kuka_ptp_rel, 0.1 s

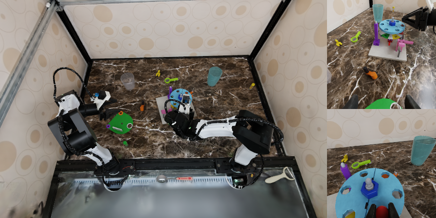R joints 64 97 45 11 68 39, 298 -58 143, 95 -16 -26, -16 -99 -1, 17. L joints 32 92 60 -78 66 112, 268 288 181, 35 -85 -38, -92 -38 0, 58. Camera -150 43 923, 47 1 -88, -2 -100 -2

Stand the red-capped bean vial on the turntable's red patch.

R: PTP_REL {A1 0.03, A2 0.35, A3 -0.13, A4 0.42, A5 0.02, A6 0.06}
R: GRIP(0.0)
L: GRIP(58.6)
